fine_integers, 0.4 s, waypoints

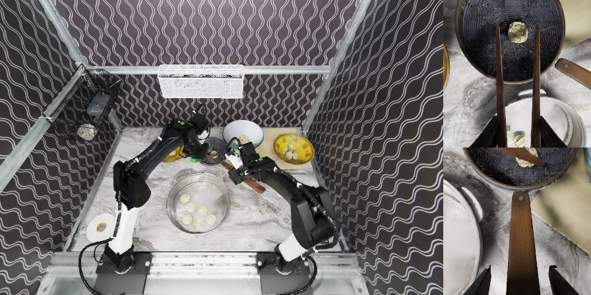R 347 -134 117, 40 31 -86, 62 -78 1, 62. L 403 27 171, 21 -18 -96, -34 -93 10, 43. Camera -124 -68 892, 63 0 -78, 0 -100 0
34731,-13393,11702,-27198,-9542,-7487,6151,40331,2726,17145,29357,-5034,3617,4293

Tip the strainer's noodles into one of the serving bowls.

34600,-13448,11610,-27227,-9546,-7393,6248,40528,2725,16579,29341,-5162,3595,3650
